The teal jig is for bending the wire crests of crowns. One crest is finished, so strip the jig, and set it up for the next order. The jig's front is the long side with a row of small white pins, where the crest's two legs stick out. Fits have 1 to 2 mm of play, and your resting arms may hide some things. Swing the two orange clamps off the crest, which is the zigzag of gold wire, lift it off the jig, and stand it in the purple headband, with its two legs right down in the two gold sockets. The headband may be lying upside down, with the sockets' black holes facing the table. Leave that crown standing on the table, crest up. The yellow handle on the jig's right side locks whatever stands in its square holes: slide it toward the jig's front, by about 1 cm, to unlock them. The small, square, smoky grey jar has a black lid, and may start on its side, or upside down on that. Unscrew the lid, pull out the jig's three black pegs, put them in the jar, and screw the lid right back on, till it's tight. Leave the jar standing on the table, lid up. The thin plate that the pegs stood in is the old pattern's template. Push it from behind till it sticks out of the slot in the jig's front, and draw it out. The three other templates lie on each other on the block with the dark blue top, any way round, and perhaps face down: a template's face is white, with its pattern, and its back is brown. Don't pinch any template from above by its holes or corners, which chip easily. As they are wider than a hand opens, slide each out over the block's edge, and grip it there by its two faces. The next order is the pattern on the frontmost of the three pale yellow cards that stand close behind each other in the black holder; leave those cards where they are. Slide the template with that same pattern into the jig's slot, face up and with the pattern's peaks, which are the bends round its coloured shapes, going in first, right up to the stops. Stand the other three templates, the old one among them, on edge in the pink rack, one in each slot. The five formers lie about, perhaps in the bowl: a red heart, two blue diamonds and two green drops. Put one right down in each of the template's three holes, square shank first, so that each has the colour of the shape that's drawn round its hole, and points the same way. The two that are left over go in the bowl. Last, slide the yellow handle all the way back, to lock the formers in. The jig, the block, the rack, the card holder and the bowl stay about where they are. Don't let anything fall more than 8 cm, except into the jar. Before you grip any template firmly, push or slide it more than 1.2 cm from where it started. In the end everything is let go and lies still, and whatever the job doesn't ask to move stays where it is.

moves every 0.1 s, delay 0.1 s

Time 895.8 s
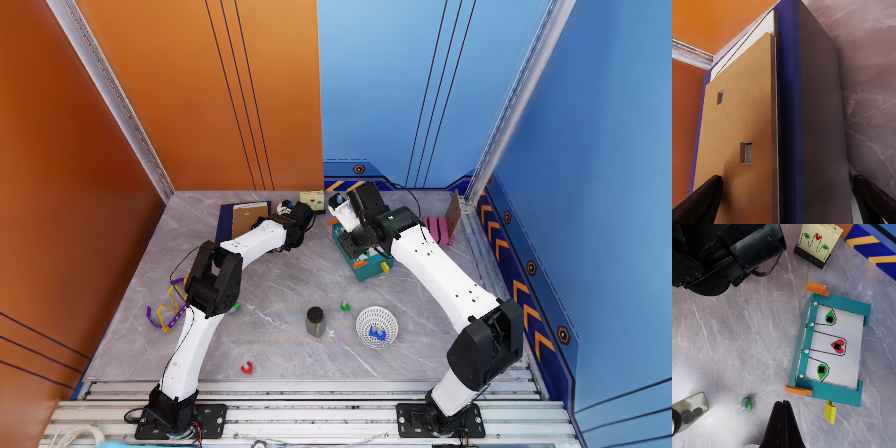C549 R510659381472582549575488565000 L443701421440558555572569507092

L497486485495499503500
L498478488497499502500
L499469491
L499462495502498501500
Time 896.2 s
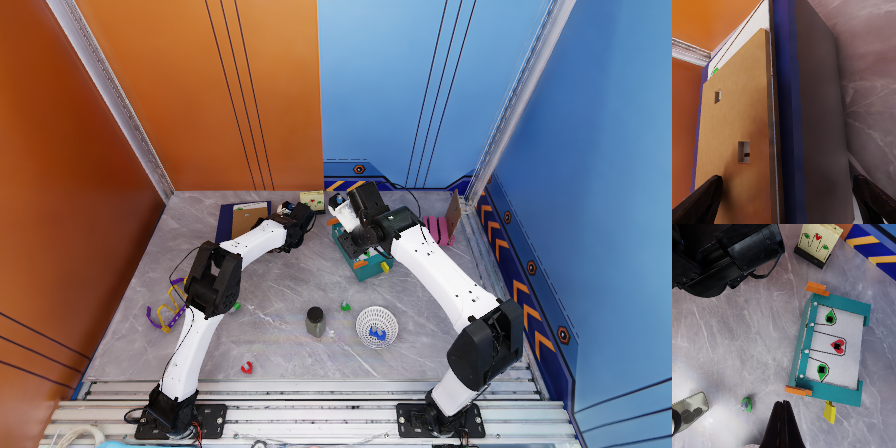C549 R510659381472582549575488565000 L443701419440561552572569502092

L499456498504498501500
L498457501507498502500
L497458503509498504500
L495459505510497505500
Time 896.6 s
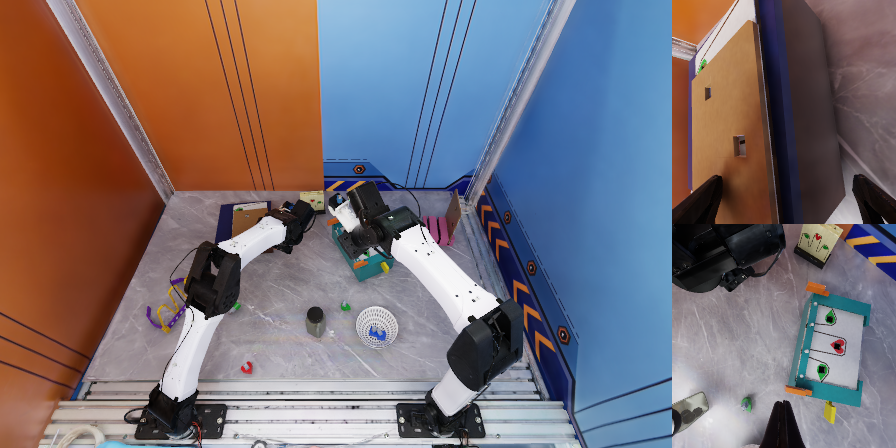C549 R510659381472582549575488565000 L445701417443566548575566498092

L494458505510497505500
L494458505511497505500
L494459507511497506500
L493460507511497506500
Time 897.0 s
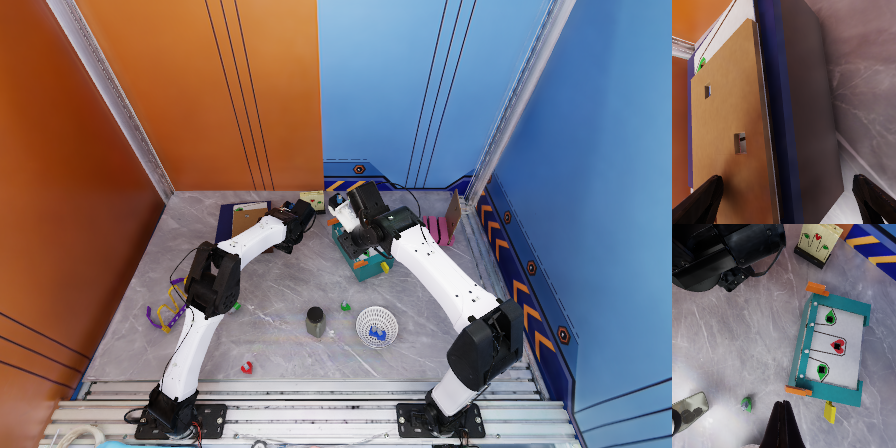C549 R510659381472582549575488565000 L445700416444567548576565498092

L492463506511497506500
L490471504509497506500
L491482502506497506500
L493493502503498506500
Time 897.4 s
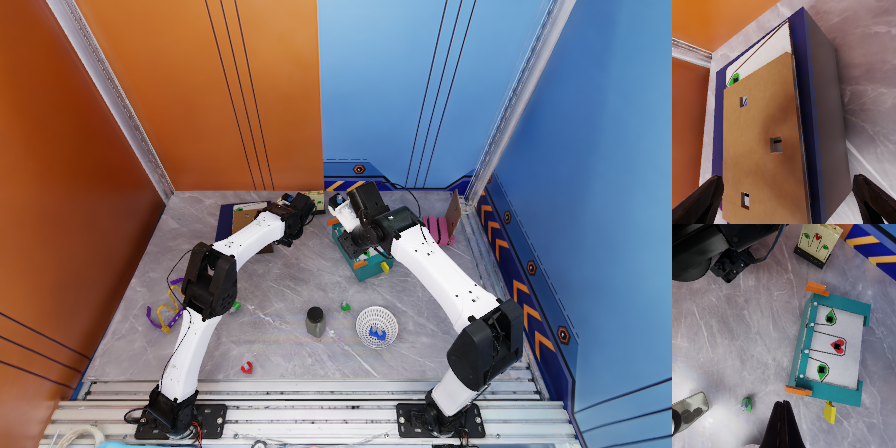C549 R510659381472582549575488565000 L445691418442562552575566504092

L495500501501499504500
L497502501
L499504501
L500505501
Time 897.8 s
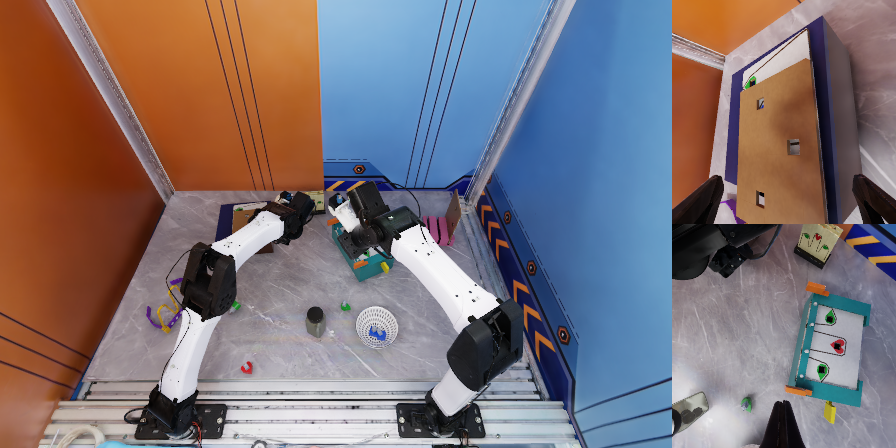C549 R510659381472582549575488565000 L443689418439559553573569506092

L500505500
L500505500
L500505500
L500505500
L500505500
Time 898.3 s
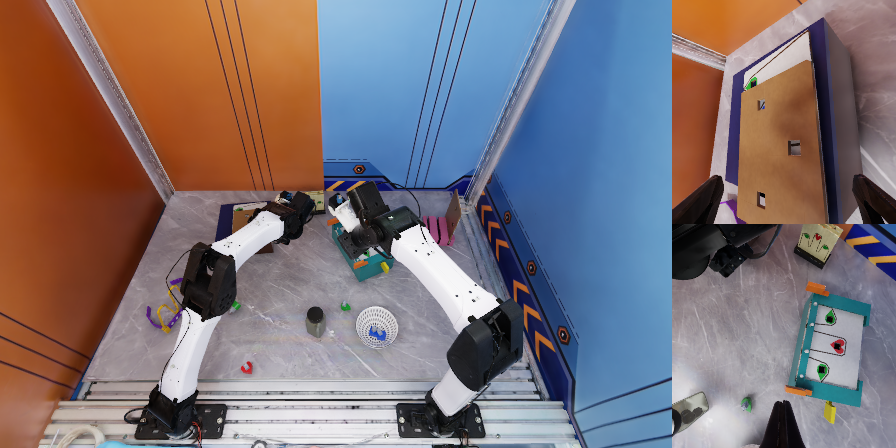C549 R510659381472582549575488565000 L443689419439559553573568507092

L500505499
L500505499
L501502484500499500500
L503498470500498499500
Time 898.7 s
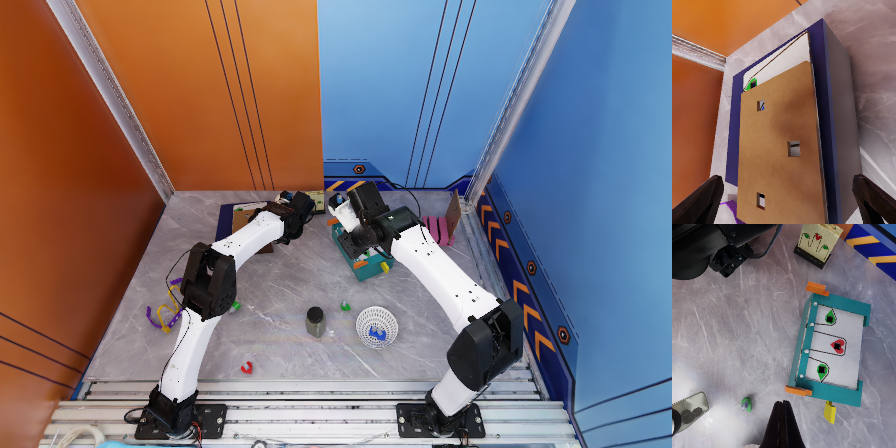C549 R510659381472582549575488565000 L443691418439559553572569506092

L503494471
L509478474505501497500
L511470477507504496500
L507475481505506497500
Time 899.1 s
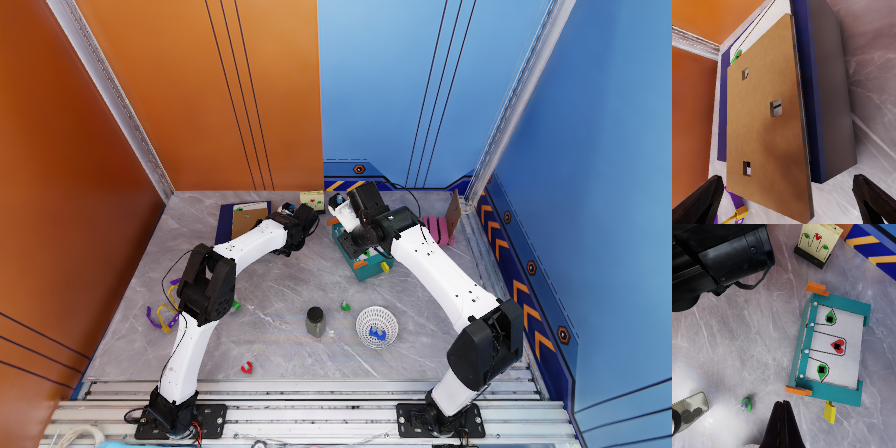C549 R510659381472582549575488565000 L445693408439561552571570502092

L506480490505508498500
L502486498504509499500
L498490500503509500500
L500489502503510499500
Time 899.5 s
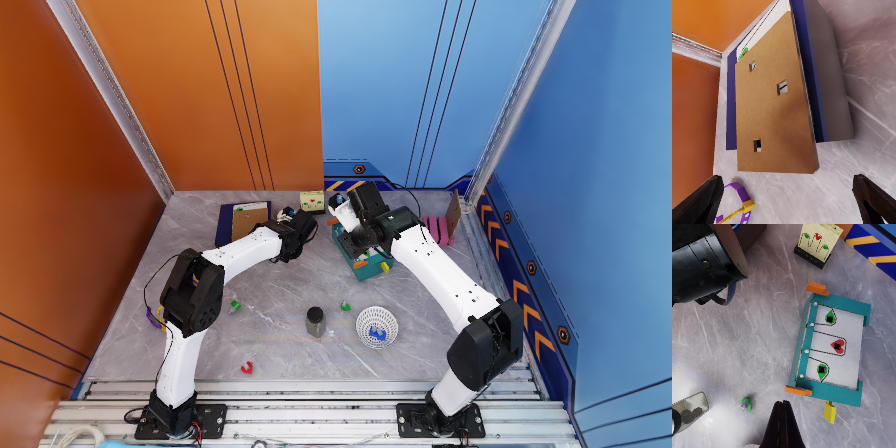C549 R510659381472582549575488565000 L445691404443559557571571496092

L502487503504511499500
L503486504504512499500
L504486504505512499500
L504487505505513499500
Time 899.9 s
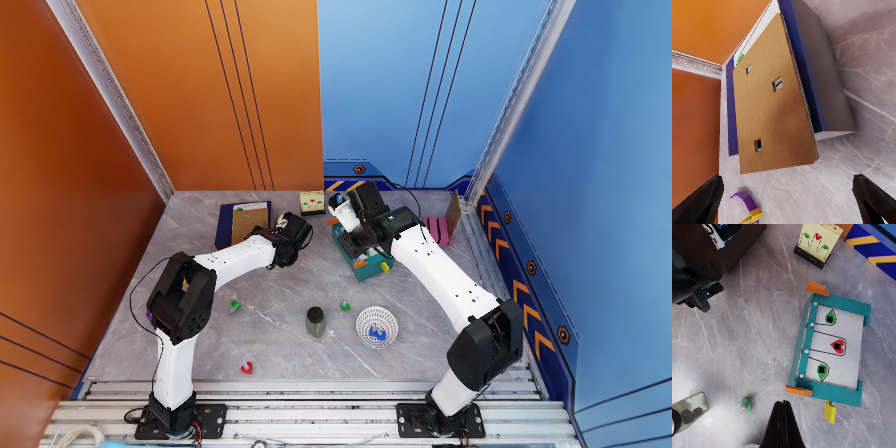C549 R510659381472582549575488565000 L445691402448557563567573489092

L504487505505513499500
L504486506506514500500
L504485507507514500500
L505484506508514501500
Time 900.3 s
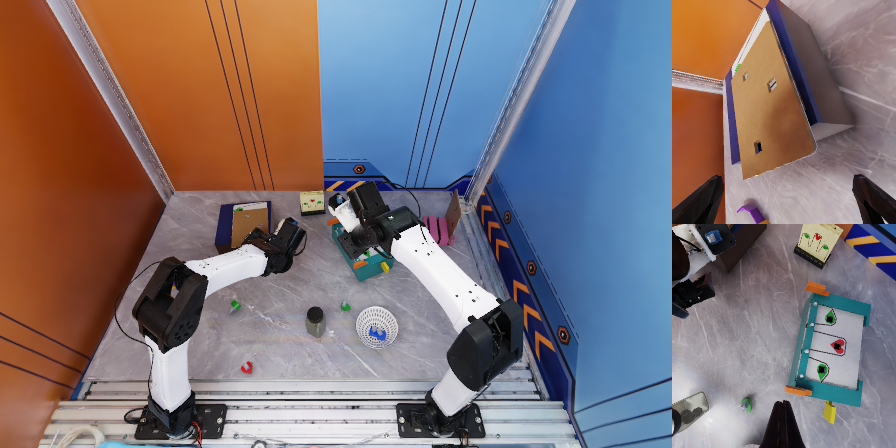C549 R510659381472582549575488565000 L444692401454555570562576481092

L505484507508515502500
L506483507509515502500
L506482507510515503500
L506480507511515503500
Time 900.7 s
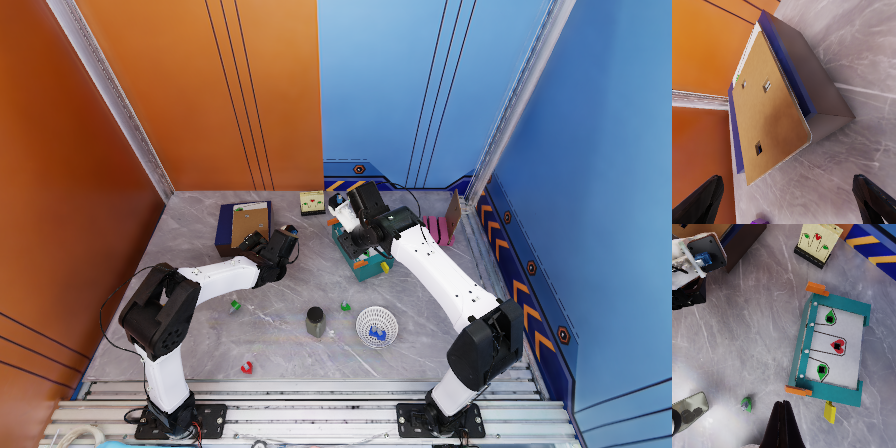C549 R510659381472582549575488565000 L443692400459550576554581475092

L506479507512515504500
L506477507513515504500
L506475507515515505500
L507474507516516506492
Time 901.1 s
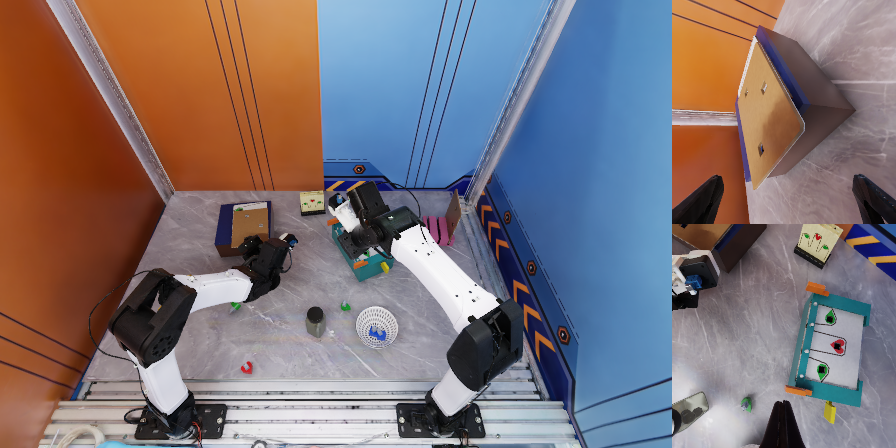C549 R510659381472582549575488565000 L442693398466543584542587473092

L507473507517516507492
L507470506519515508488
L506467506521515508492
L506467504522514510495
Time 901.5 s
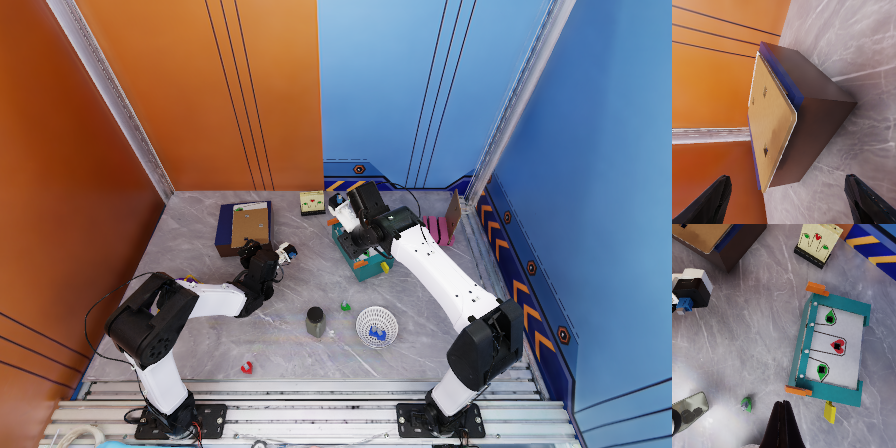C549 R510659381472582549575488565000 L441693397473532591527593476077

L505468503522513511500
L504477501520512513500
L503488499518510514500
L502497499513509512500
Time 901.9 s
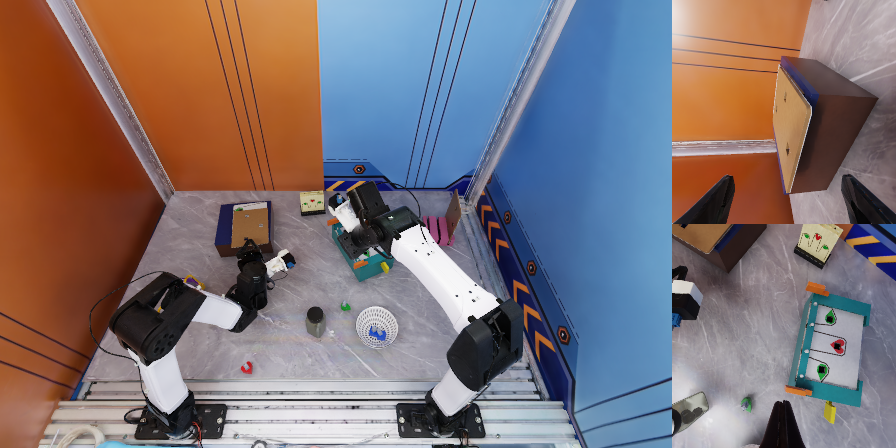C549 R510659381472582549575488565000 L440691395478516596510599486077

L504498500511508509500
L505495502509507506500
L505494502508506504500
L505493502507505501500
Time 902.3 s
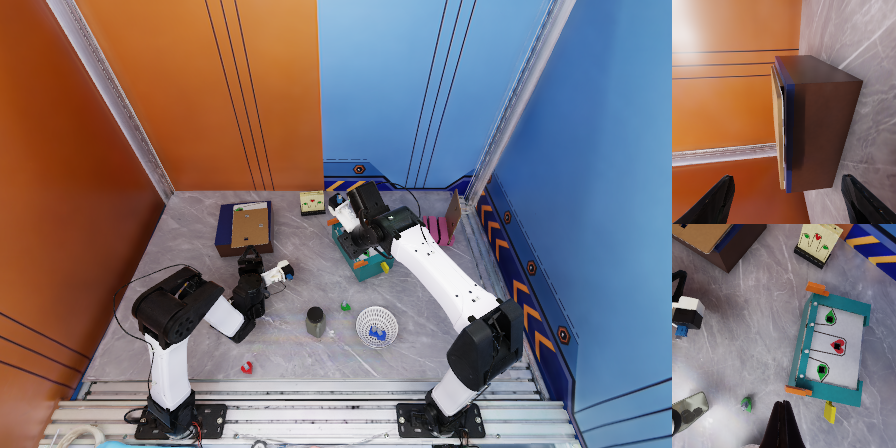C549 R510659381472582549575488565000 L439695394480511597497599489077

L504492506506505499500
L503491509506504498500
L503492512505504498500
L504492513505503498500
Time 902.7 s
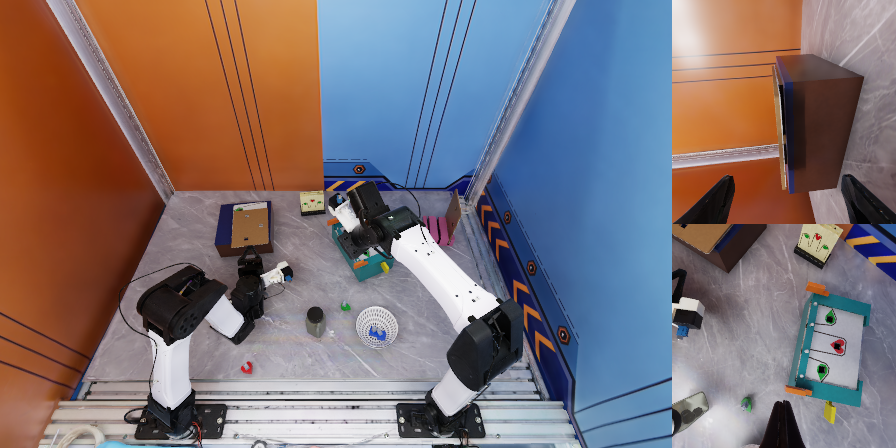C549 R510659381472582549575488565000 L437695395480509598494599489077

L506490515506504497500
L507489514506504497500
L506490511506504496500
L507490509506504496500
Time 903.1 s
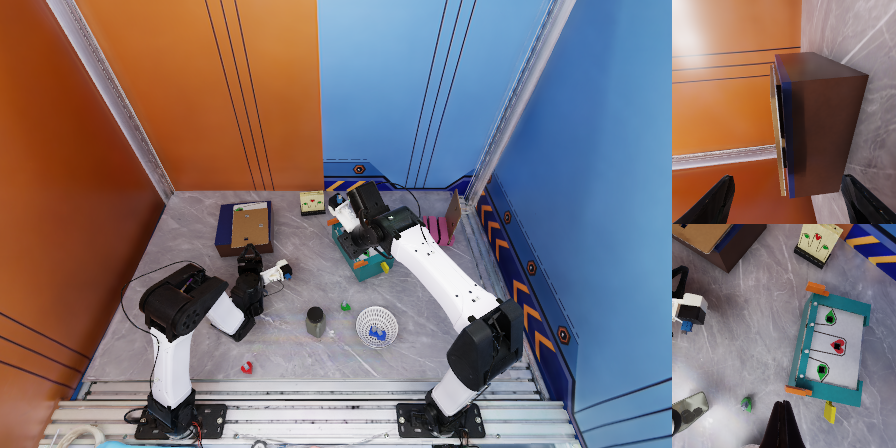C549 R510659381472582549575488565000 L437695397480509598494599490077

L508490508505504496500
L508489507505504496500
L507489507505504496500
L507489507505504496500
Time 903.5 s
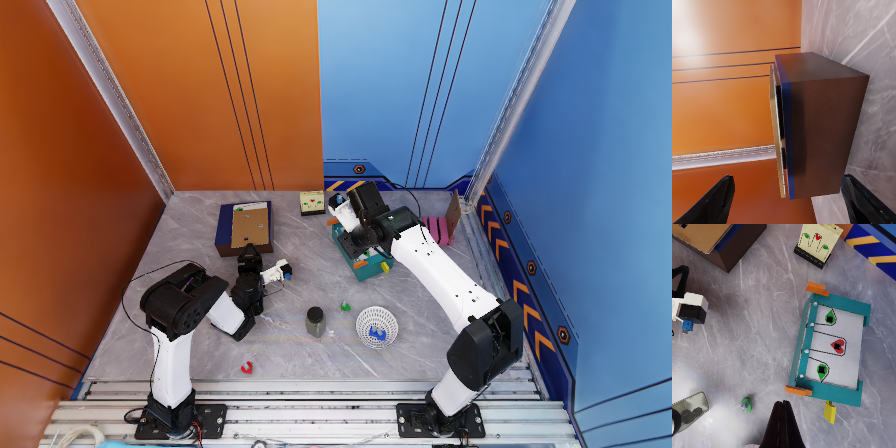C549 R510659381472582549575488565000 L437695397480508598494599490077

L506490506505503497500
L504493504504502497500
L502497502502501498500
L501500500
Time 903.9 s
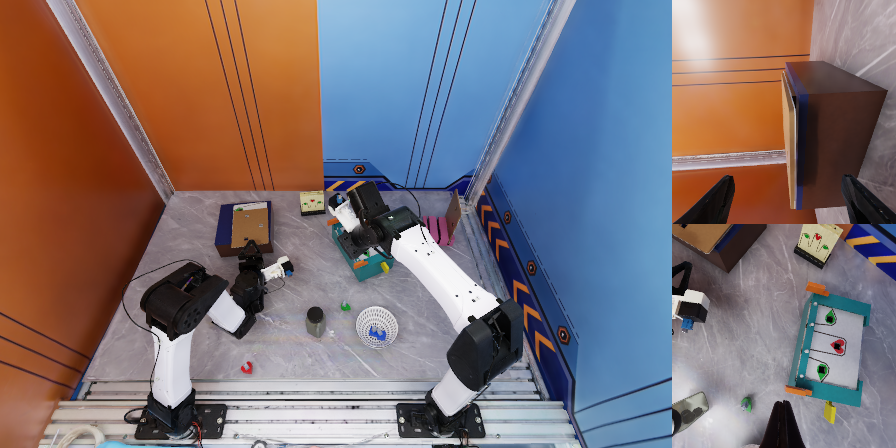C549 R510659381472582549575488565000 L439693399483505598496600495076

hold
hold
hold
hold
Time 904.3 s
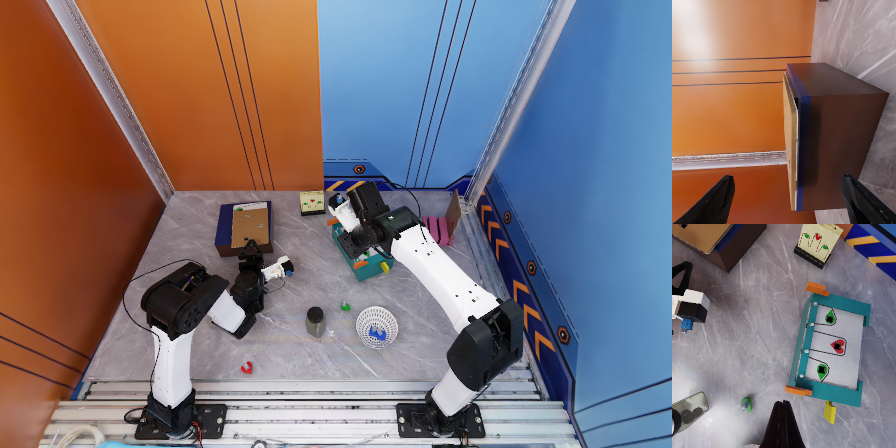C549 R510659381472582549575488565000 L439693399483505599497600495076

L499501508
L499501514499500501500
L499502516
L498504514497501502500
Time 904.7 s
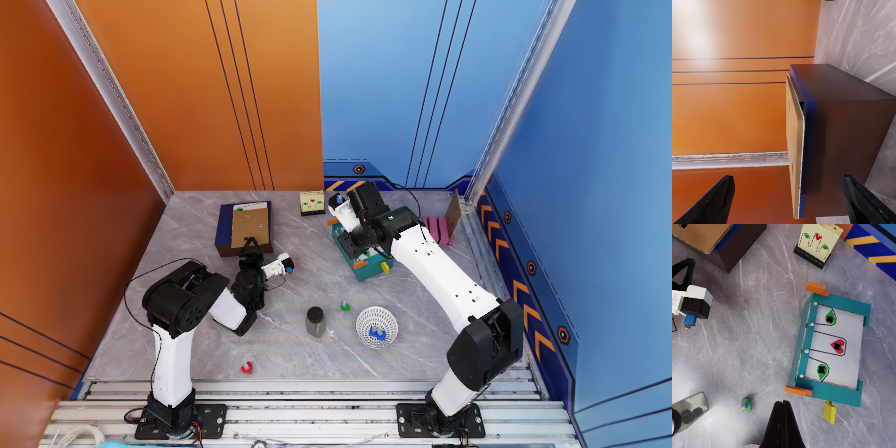C549 R510659381472582549575488565000 L439691403483503598499600497076

L499506511496501502500
L499506509496501502500
L500506507497501502500
L500507507497501502500
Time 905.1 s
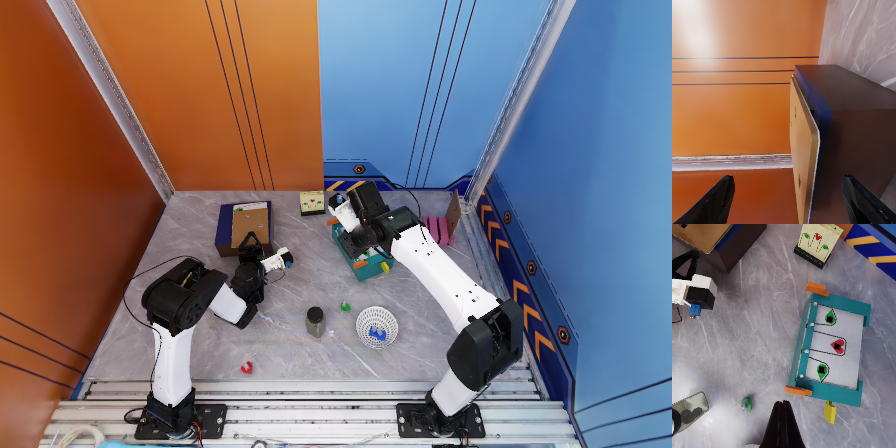C549 R510659381472582549575488565000 L438691406483503599499600497076

L499507507497500502500
L499505509497500502500
L499505506498500502500
L500506503497500502500
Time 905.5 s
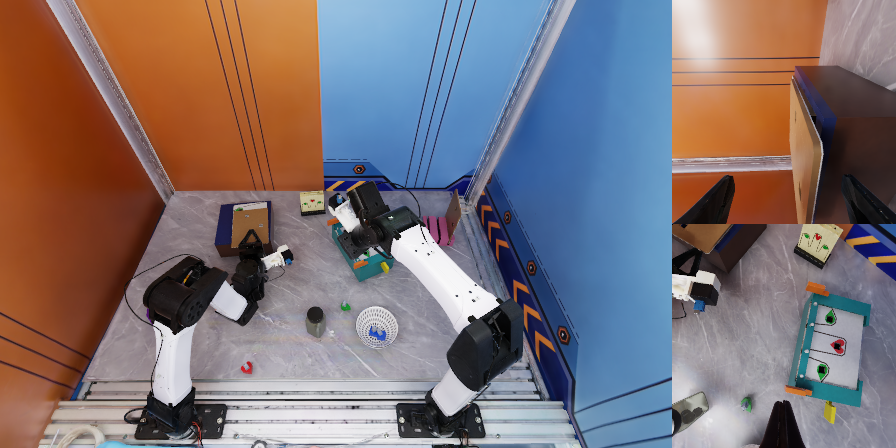C549 R510659381472582549575488565000 L438691408483502598499600497076

L500507501497501502500
L500505500497501502500
L500505500497501502500
L500505500497500502500
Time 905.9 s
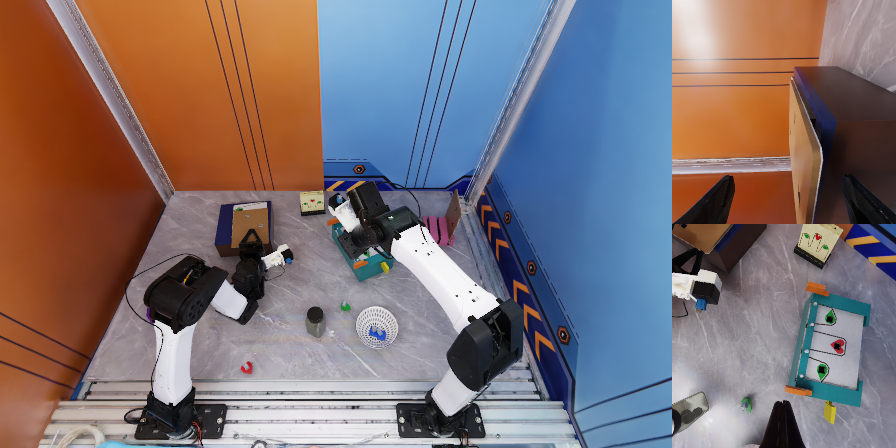C549 R510659381472582549575488565000 L438692409483504599498600496076

L500504500
L499502500
hold
hold
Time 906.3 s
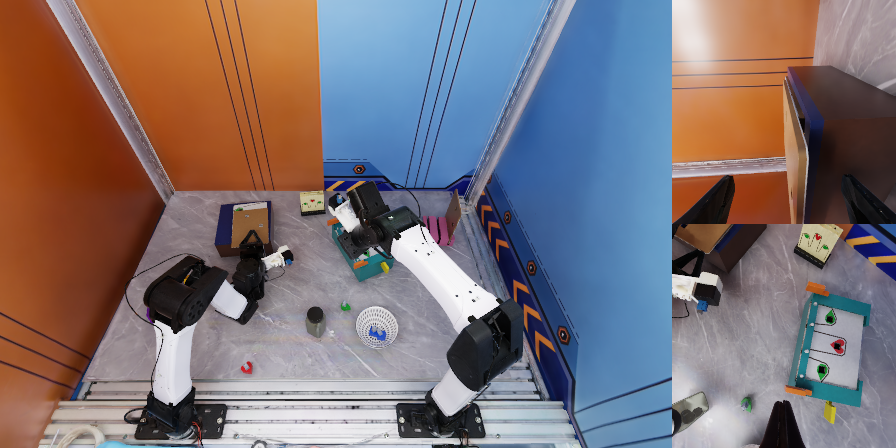C549 R510659381472582549575488565000 L438693409483506598497600494076

L500497500
L500497500
L500497500
L500497500
L500497500
L500497500
L500497500501500499492
L500497500501500499492
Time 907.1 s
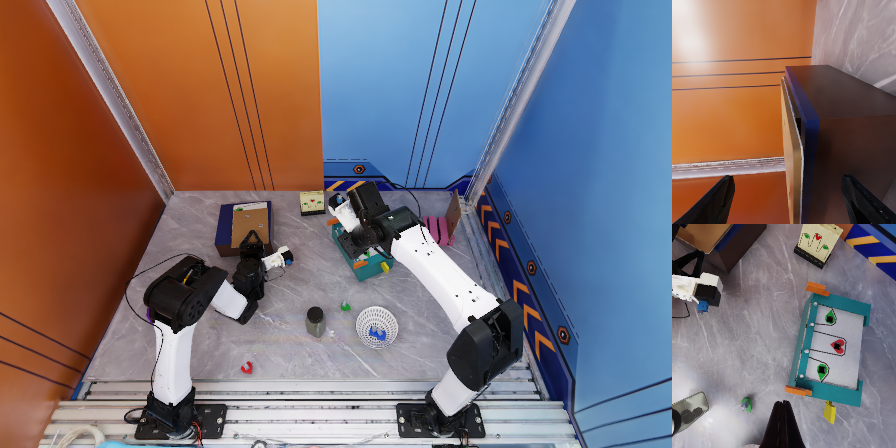C549 R510659381472582549575488565000 L438693408483506598497600493073

L500497500501500499484
L500497500501500499484
L500497500501500499484
L500497500501500499484
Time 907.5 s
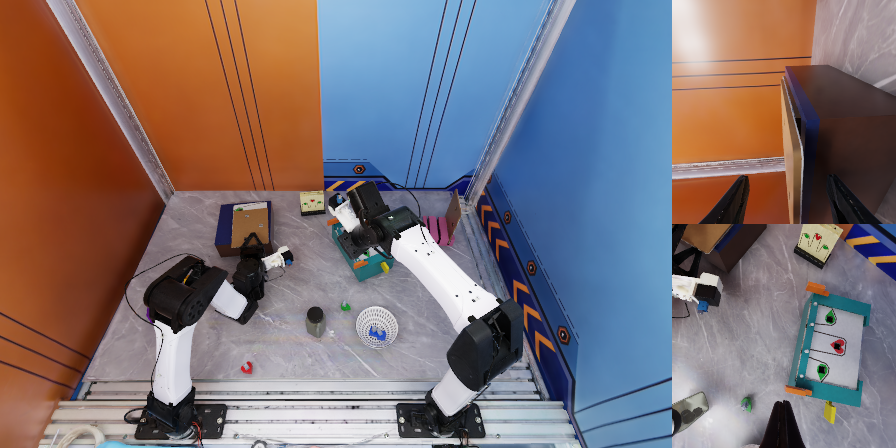C549 R510659381472582549575488565000 L438693408483506598497600493051

L500497500501500499484
L500497500501500499484
L500497500501500499484
L500498500501500500484
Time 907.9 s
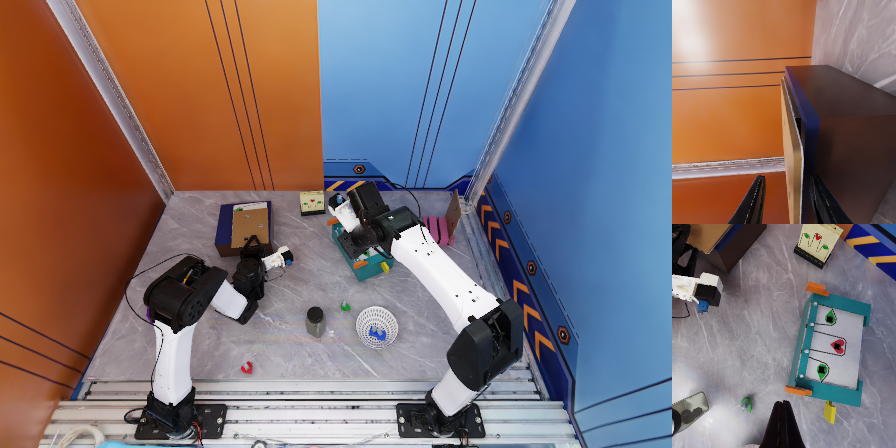C549 R510659381472582549575488565000 L438693408483506598497600493025

L500498500501500500484
L500497500501500499487
L500498500501500500490
L500498500501500500494
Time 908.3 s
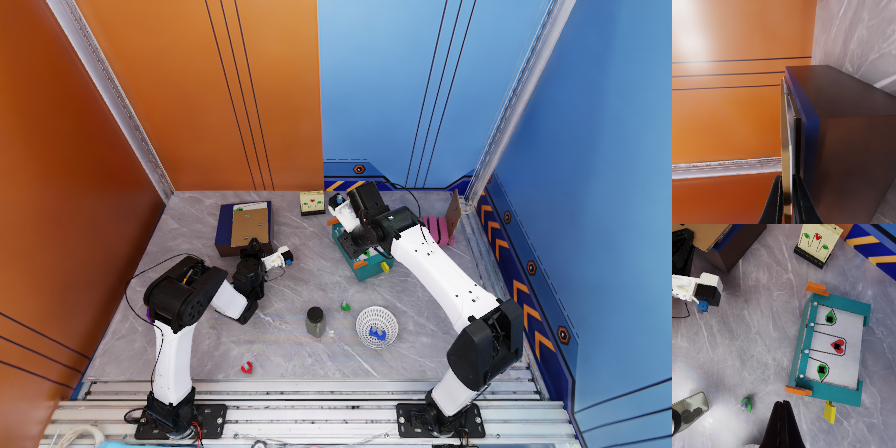C549 R510659381472582549575488565000 L438693409483505598497600495005

L500500500500500500495
hold
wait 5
R502494502498503507540 L500498498498499501496
R505488505496507514540 L500496495497499501496
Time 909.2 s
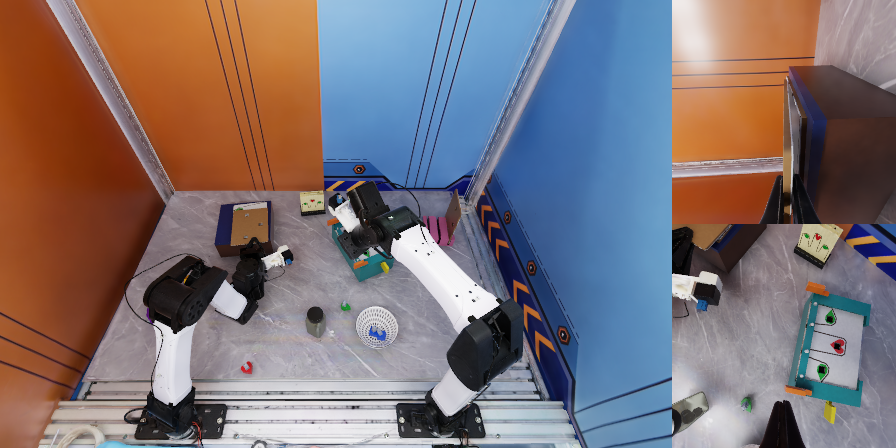C549 R510659381471582549575488565014 L438692409483505598497600494005

R511479510495511520540 L504487489498500500496
R515471514495514524518 L507481484499502499496
R516466515496515526509 L517477484500506495496
R516466513496515526500 L529477486502510492496
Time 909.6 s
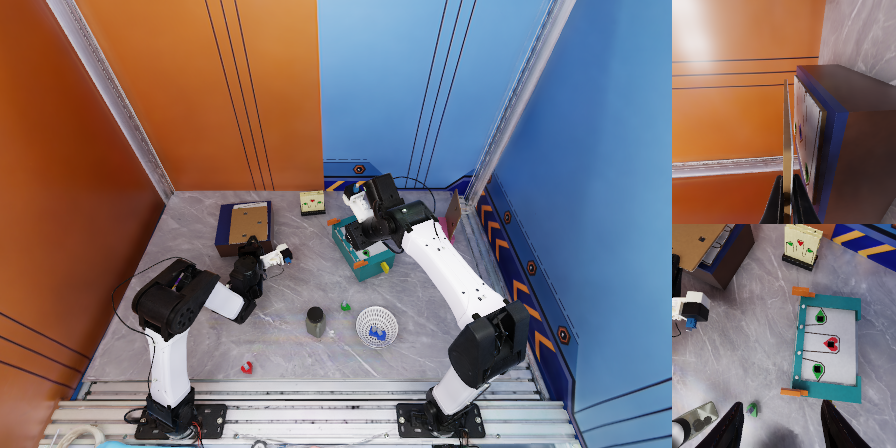C549 R517653387465579550585505552055 L439686406485505599498600495005

R513470510497513524500 L538480492502513491496
R509471509498511522500 L542484495502515491496
R507471508499509520500 L543484499502515491496
R507468509500508519500 L545478501504515489496
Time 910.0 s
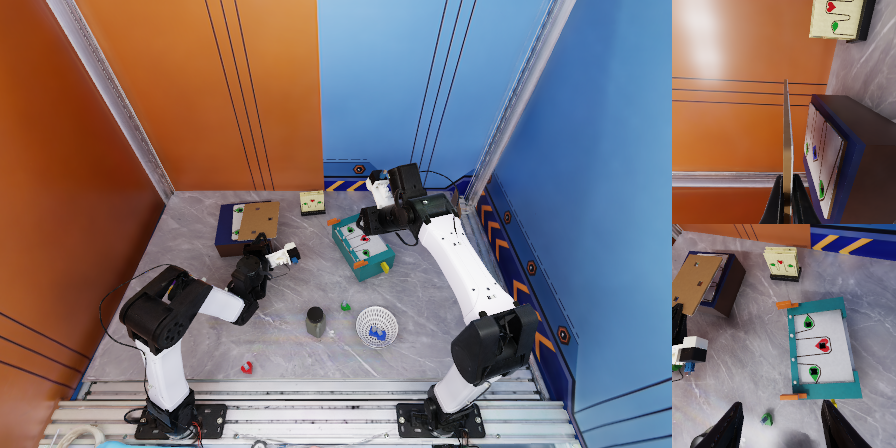C549 R523649390458574552590523538055 L450681404497504600506600496005

R508467511501509519500 L547471503506515488496
R508470511500509518500 L547469502507516487496
R509474511499509518500 L547469501506516487496
R509474512500508518500 L547471501506516488496
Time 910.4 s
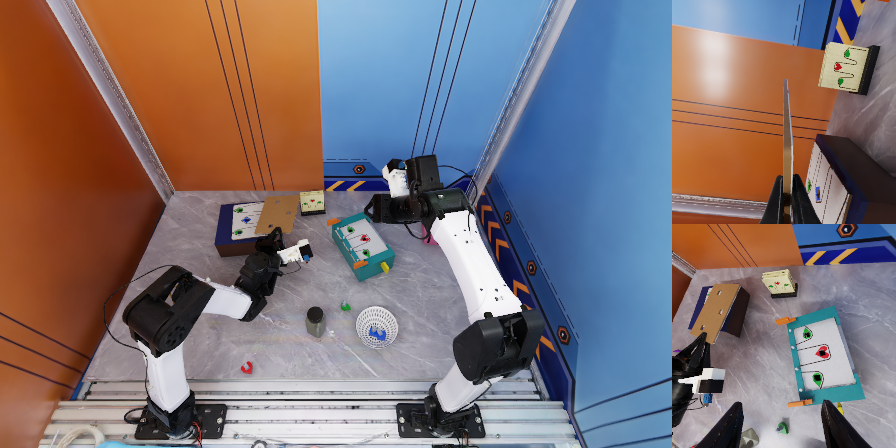C549 R528641394454568557589537528055 L463673405512497599517599500005

R510477513499508518500 L546473501505516488496
R509477515499508518500 L547475501505516489496
R509477516499509518500 L548479501504516489496
R509476515500508517500 L548485501504516490496
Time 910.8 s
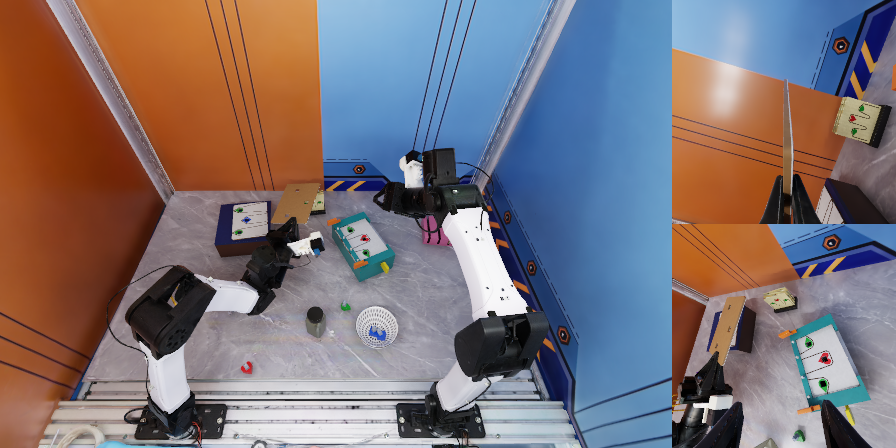C549 R533636397452563561585550516055 L476662405525488596529595505005

R510476515500509517500 L549490501503516491496
R511475515500509517500 L549491501503517491496
R511476515500508517500 L547487501503516491496
R511476515501508516500 L548483500504517490496
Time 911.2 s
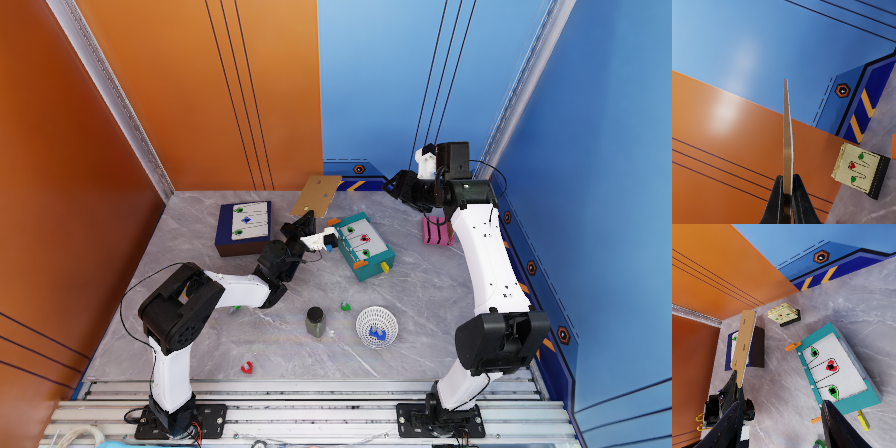C549 R538631401451557565579561505055 L490657406537481591539592503005

R512477516501508516500 L549483500504517490496
R512477515502507515500 L548487500503516490496
R512477516503507513500 L548489500503516491496
R511478516504506511500 L548488500503516491496
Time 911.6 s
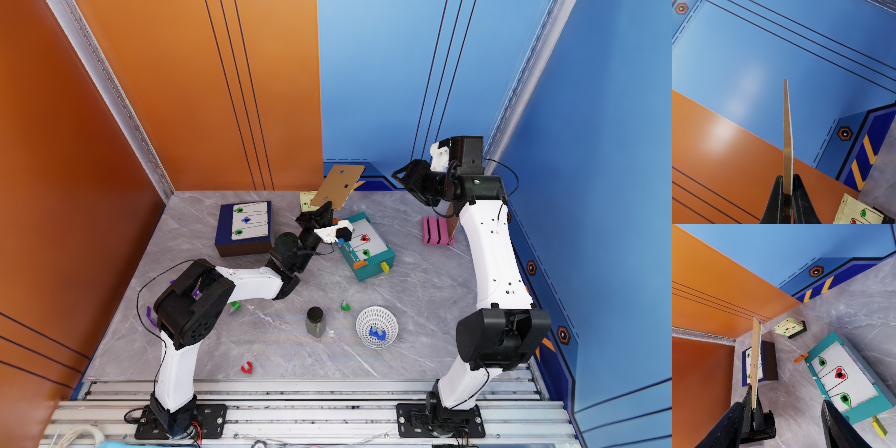C549 R544626405451552570571571496055 L503649407548472584549587501005

R509479516504505509500 L545488500503515492496
R502486515504502507500 L541490500503513493496
R496492513503500505500 L536494500502511494496
R493496512502499504500 L532499501502509495496
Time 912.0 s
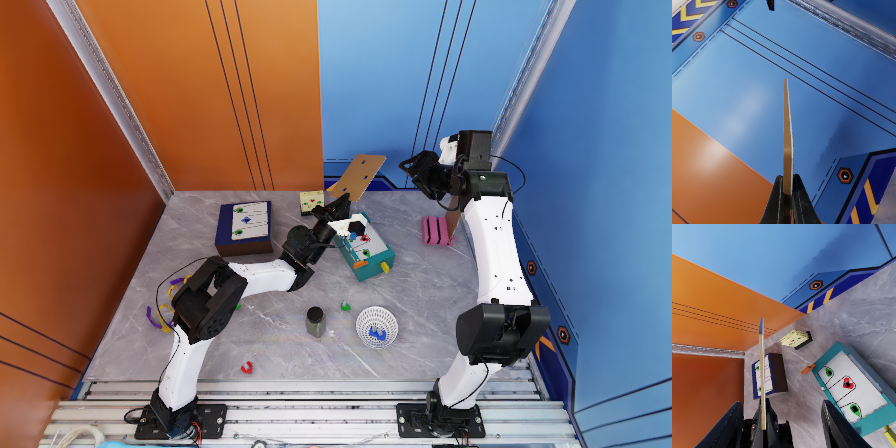C549 R546624409452549573566575492055 L515641408555462575558582500005

R492497511503498503500 L528503501501508497496
R493495510503498502500 L524505501500507498496
R493493507504498502500 L520505500500506498496
R494492505504498502500 L518505500500505499496
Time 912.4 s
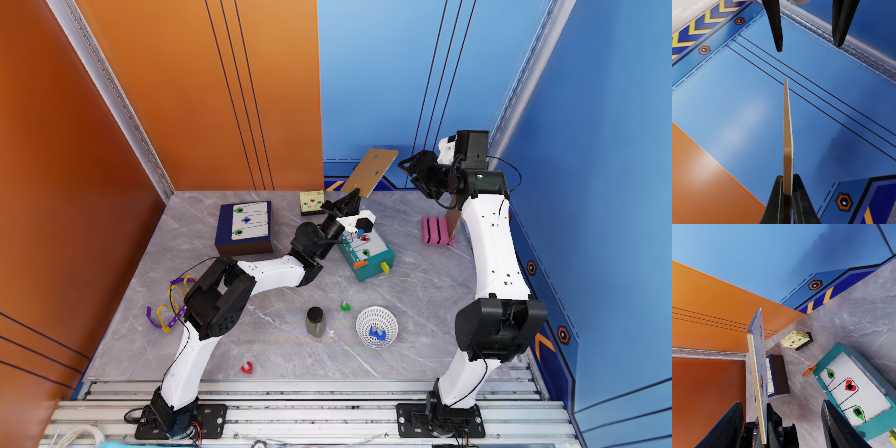C549 R546625410452549573565576492055 L520638408557458571561579498005

R495492504504498501500 L518507500500504499496
R495493504504498501500 L518508501500504499496
R495493504504498501500 L519509501499504499496
R496494503503498501500 L517509501499504500496
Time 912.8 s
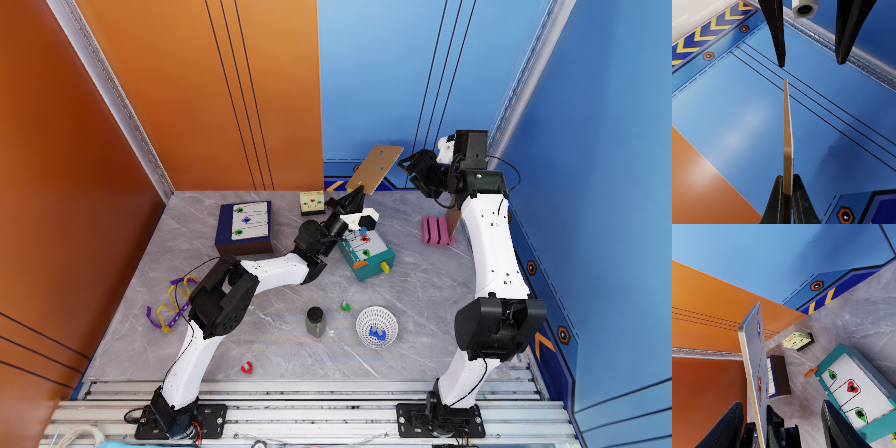C549 R545624411451547573565576494055 L522636408557456569563578498005

R497496502 L514510500499503501496
R498498501 L512511500
R499498501 L510513500
L510514500
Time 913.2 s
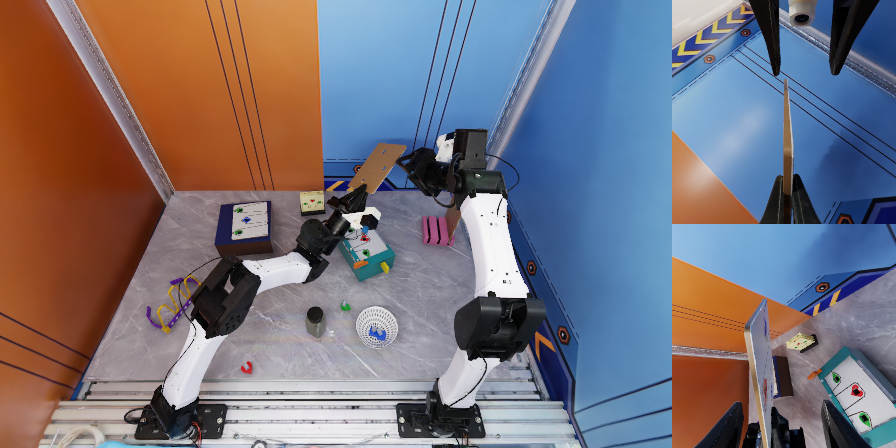C549 R545623412450546573564577495055 L523636408558455568563578498005

L510514501
L510514501
L509512500
L506508500
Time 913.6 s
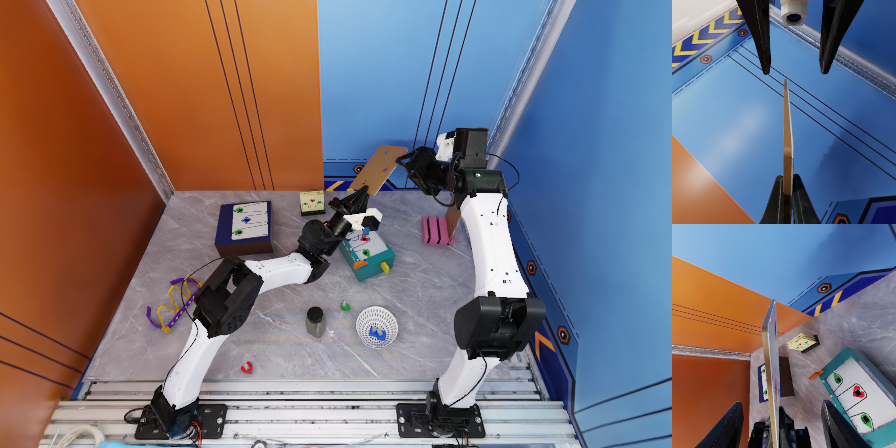C549 R545623412450546574564577496055 L525639408559457568562578496005

L502501500
L499497500
L498497500
L499498500
